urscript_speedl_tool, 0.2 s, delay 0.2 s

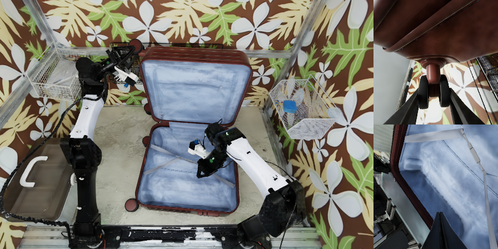R 59 725 310, -48 86 -20, 66 50 57, 0. L -206 407 688, 84 -31 44, -1 81 59, 47. Camera 899, 1 79 62, 100 -1 0

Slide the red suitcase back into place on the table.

speedl(in_tool([0.066, -0.098, 0.089, 0.23, -0.26, -0.13]), a=5) # right
rq_move(255) # right
speedl(in_tool([0.000, 0.000, 0.000, 0.00, 0.00, 0.00]), a=5) # left
rq_move(147) # left
